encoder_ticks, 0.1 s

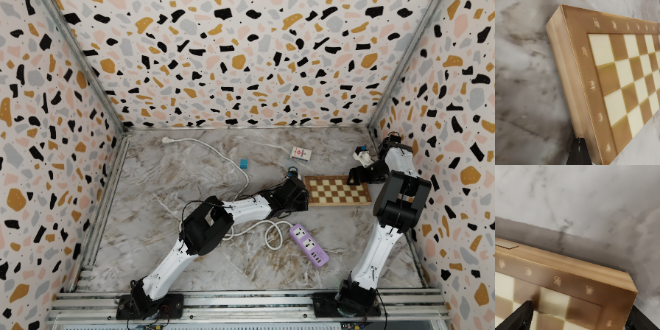R joints -24 130 103 -60 -16 -33, 431 -438 35, 17 23 -96, 20 -96 -20, 80. L joints -55 141 103 -5 4 -51, 354 -220 17, 36 -64 -68, -23 -77 60, 0. Camera -122 -4 964, 57 0 -82, -1 -100 -1
1777,3523,3221,1366,1862,1670,80,1418,3656,3221,1993,2093,1471,0

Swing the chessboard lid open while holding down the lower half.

1796,3499,3197,1373,1860,1684,80,1420,3655,3220,1993,2096,1472,0
